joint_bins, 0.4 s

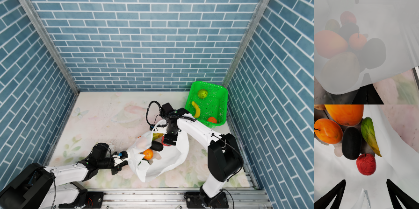R joints 31 97 76 -59 0 -50, 295 -130 107, 13 9 -99, 98 -17 12, 87. L joints -28 73 9 20 38 32, 172 92 35, 20 -81 -55, -97 -22 -2, 0. Camera -115 -55 880, 64 -1 -77, 0 -100 1

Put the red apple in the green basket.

128 137 107 158 128 128 238 128 127 128 127 128 127 0
